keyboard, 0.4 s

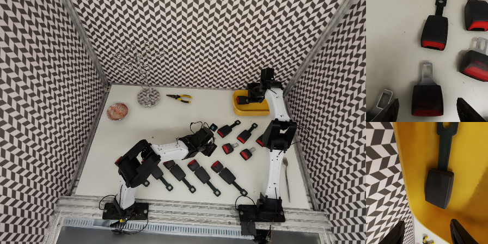R 375 871 723, -18 84 52, 4 53 -85, 60. L 131 914 442, 46 73 50, 74 0 -68, 71. Camera 971, 0 85 53, 100 0 0

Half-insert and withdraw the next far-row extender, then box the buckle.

R> a30 f1 s42 k8 q7 l4 z12
